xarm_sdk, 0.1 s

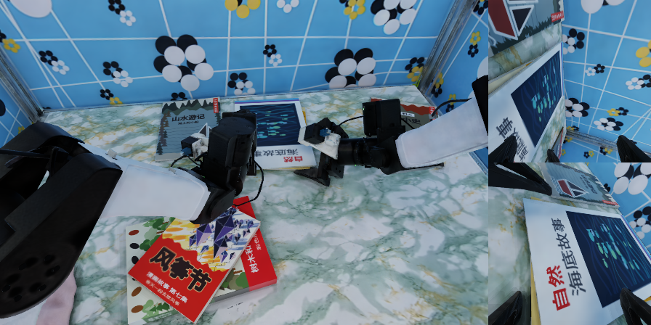R 477 -154 33, 48 75 -46, 86 -30 42, 93. L 489 -20 98, 93 -23 -30, 30 -2 95, 93. Camera 21 3 542, 65 -2 -76, -7 -100 -3
right.set_servo_cartesian([477.0, -154.0, 32.5, 137.7, -51.7, 106.3])
right.set_gripper_position(848)
left.set_servo_cartesian([489.2, -19.9, 97.7, 107.2, 2.7, 77.1])
left.set_gripper_position(846)

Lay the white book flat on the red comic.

right.set_servo_cartesian([492.7, -161.6, 17.0, 143.1, -51.0, 100.6])
right.set_gripper_position(850)
left.set_servo_cartesian([489.0, -19.8, 97.4, 107.3, 2.7, 77.0])
